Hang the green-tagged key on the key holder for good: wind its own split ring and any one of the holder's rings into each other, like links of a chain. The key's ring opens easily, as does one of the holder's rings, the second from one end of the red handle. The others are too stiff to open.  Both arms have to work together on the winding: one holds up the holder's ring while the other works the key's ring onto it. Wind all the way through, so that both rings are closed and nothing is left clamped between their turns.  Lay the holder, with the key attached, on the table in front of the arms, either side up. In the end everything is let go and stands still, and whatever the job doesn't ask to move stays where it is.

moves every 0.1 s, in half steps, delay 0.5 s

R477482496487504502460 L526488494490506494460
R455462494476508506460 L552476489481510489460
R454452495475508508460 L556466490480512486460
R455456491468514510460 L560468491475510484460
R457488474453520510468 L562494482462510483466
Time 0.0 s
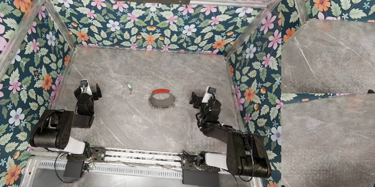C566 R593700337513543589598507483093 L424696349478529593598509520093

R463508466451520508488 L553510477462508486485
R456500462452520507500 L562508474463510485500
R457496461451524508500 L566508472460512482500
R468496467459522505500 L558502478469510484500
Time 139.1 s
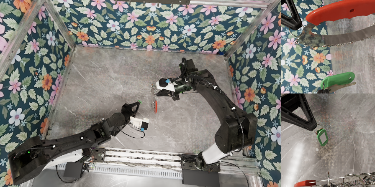C566 R524673323419558490489502599001 L502678315556527579484596478002

L521450518516488482500
L517456517514488483500
L518456516514490483500
L520460514513490485500
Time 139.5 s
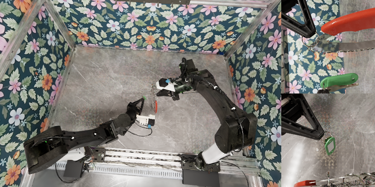C566 R524673323419558490489502599001 L507673319552515584491599488002

L520464514512490486500
L512462513510492485500
L505464512510492485500
L502468510509492487500
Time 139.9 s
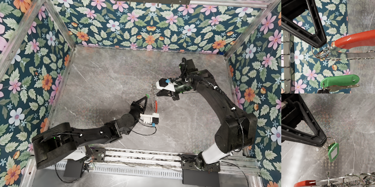C566 R524673323419558490489502599001 L511671320551510586494600492002

L501470511508492488500
L502472510506492490500
L502472510506494490500
L502476507506494490500
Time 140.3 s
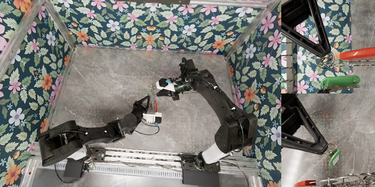C566 R524673323419558490489502599001 L513671321550508586495600494002

L500484503504496493500
L499492502
L500494500
hold
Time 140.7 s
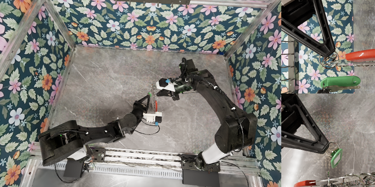C566 R524673323419558490489502599001 L513669321549505587497600496002

hold
hold
hold
L500500500493498486500
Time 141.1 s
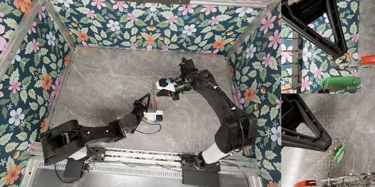C566 R524673323419558490489502599001 L513667322547502588500600497002

L500498497486494473500
L500498497481492460500
L498498499478488455500
L496502502476486451500
L495502503476486451500
L495504503475486450500
